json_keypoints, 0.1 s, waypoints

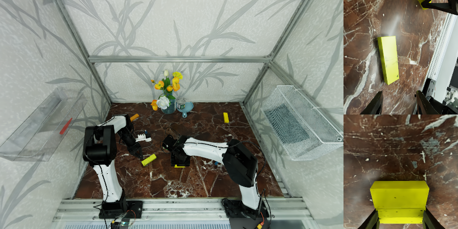R 217 10 18, -1 0 -100, 0 -100 0, 59. L 251 240 64, -48 -49 -73, -63 -38 68, 47. Camera -49 58 796, 64 0 -77, 0 -100 0
{"right": {"points": [218.0, 10.6, 138.1, 217.1, 49.8, 18.1, 216.8, -29.0, 18.2]}, "left": {"points": [309.4, 298.8, 151.5, 230.2, 227.4, 87.1, 272.5, 252.7, 41.8]}}

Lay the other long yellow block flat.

{"right": {"points": [215.6, 10.0, 138.2, 215.9, 44.7, 18.3, 215.5, -23.8, 18.1]}, "left": {"points": [307.5, 298.6, 153.3, 227.2, 227.9, 89.3, 269.8, 253.5, 43.4]}}
